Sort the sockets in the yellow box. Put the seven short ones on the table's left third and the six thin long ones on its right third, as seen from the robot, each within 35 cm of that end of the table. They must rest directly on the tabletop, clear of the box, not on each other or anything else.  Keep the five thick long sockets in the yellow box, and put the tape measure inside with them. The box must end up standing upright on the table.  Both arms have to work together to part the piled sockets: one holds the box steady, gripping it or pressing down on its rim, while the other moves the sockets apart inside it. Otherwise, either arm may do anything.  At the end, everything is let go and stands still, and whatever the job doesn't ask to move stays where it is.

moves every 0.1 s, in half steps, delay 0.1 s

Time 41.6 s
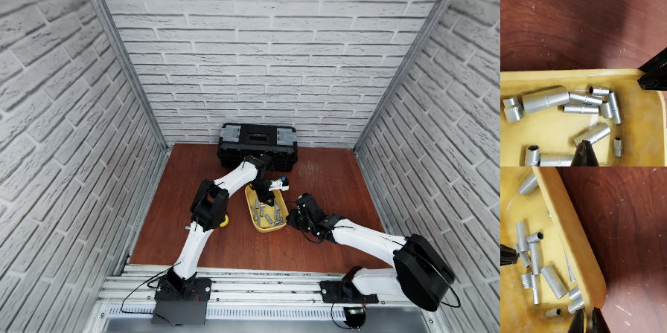C551 R542707345463580547585550482008 L528703359546584473515462409000

L509474506507502493500
L505492504
L503504501
L500506500
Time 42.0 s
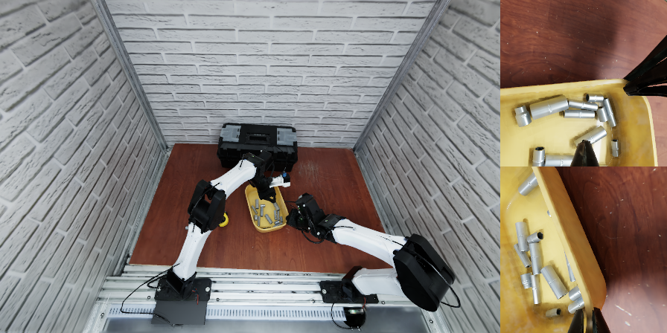C551 R542707345463580547585550482008 L529698360550583476512465407000

L500506500
L499508498
L499508498
L499508498
L499508498
L499508498
L499508498
L499508498
L499508498
L497508499
L498506501
L499506498
L499506498
L504506499501490504500
L509506499506480508500
L521506498512462514500
L532494498520450515500
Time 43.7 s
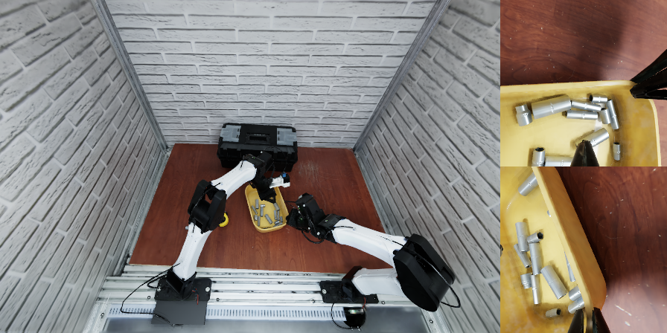C551 R542707345463580547585550482008 L529701360548584477519465408000

L544484504529442511500
L546488517534438508500
L532516529530446501500
L521542534523458499500
